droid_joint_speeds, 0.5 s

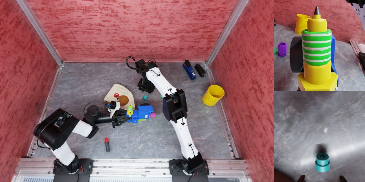R joints 26 142 133 -80 -1 49, 435 -89 67, 2 0 -100, -39 -92 -1, 34. L joints -29 102 22 77 53 -11, 241 14 143, 13 -99 -4, -96 -14 23, 36. Camera -83 -38 924, 52 1 -85, 1 -100 -1

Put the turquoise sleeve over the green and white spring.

[0.00, 0.00, -0.23, 0.22, 0.00, 0.02, 0.64, 0.00, 0.00, 0.00, 0.00, 0.00, 0.00, 1.00]
